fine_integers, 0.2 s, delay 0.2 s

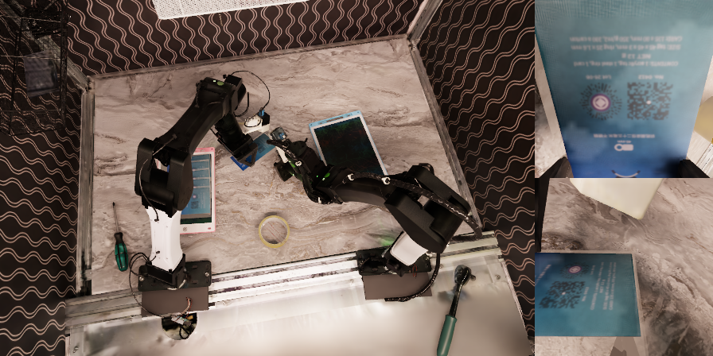R 330 -6 61, 66 44 -60, 57 -82 2, 0. L 317 94 79, -33 -25 -91, -75 -53 41, 75. Camera -25 36 918, 31 -1 -95, -7 -100 -2
32973,-632,6127,-24877,-7827,-12466,0,31669,9380,7899,24428,-12605,-2528,7515

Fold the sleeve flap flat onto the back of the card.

33336,385,7655,-24727,-7645,-12545,0,31807,9314,7869,24441,-12605,-2440,6176
